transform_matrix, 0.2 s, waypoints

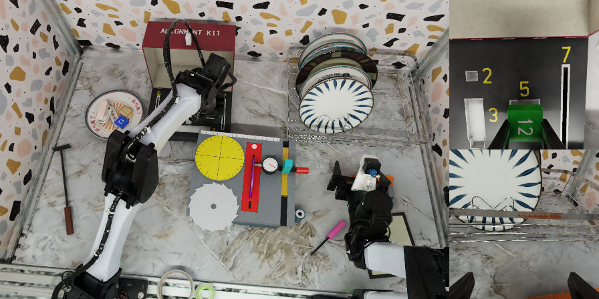R 351 -310 88, 96 -9 -26, -8 -100 5, 93. L 513 103 60, 35 -1 -94, 1 -100 1, 31. Camera -7 22 887, 43 2 -90, 8 -100 1
right matrix: 0.268 -0.079 0.960 0.351 0.032 -0.995 -0.090 -0.310 0.963 0.055 -0.264 0.088; gripper: 0.093
left matrix: 0.935 0.014 0.354 0.513 0.018 -1.000 -0.008 0.103 0.354 0.013 -0.935 0.060; gripper: 0.031

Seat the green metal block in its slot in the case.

right matrix: 0.267 -0.079 0.960 0.351 0.030 -0.995 -0.090 -0.310 0.963 0.053 -0.264 0.088
left matrix: 0.935 0.013 0.355 0.513 0.019 -1.000 -0.012 0.103 0.355 0.018 -0.935 0.057; gripper: 0.000
